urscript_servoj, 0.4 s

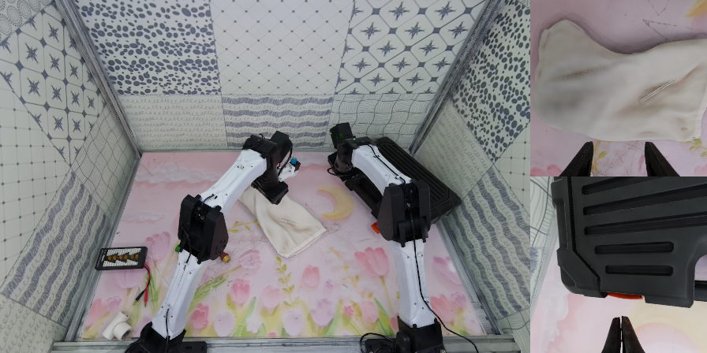R joints 11 137 124 -52 14 75, 562 -227 82, 42 -16 -89, -84 -43 -32, 0. L joints -34 138 139 -80 1 17, 422 27 125, 12 -12 -99, -77 -64 -2, 45. Camera -126 59 883, 64 -1 -77, -2 -100 0
servoj([0.1865, 2.3951, 2.1586, -0.9069, 0.2478, 1.3003]) # right
rq_move(255) # right
servoj([-0.5931, 2.4113, 2.4221, -1.4032, 0.0107, 0.2946]) # left
rq_move(122) # left

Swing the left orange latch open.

servoj([0.1774, 2.3994, 2.1669, -0.9020, 0.2445, 1.2935]) # right
rq_move(120) # left
